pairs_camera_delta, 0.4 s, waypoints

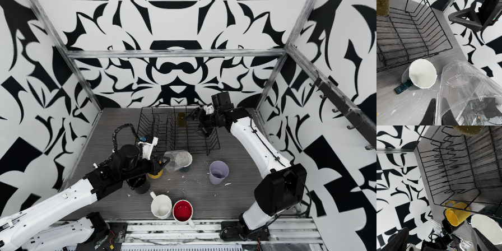R 14 -3 693, -74 15 66, 57 67 48, 80. L -90 145 639, 74 -8 67, 66 -5 -75, 6. Camera 802, 1 -62 -78

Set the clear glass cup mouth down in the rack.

R: position x=+28 y=+39 z=-96 rotation rx=-23.8 ry=-5.8 rz=+19.7 grip=+1 | L: position x=+24 y=-96 z=+5 rotation rx=+23.0 ry=+21.0 rz=+3.5 grip=-6
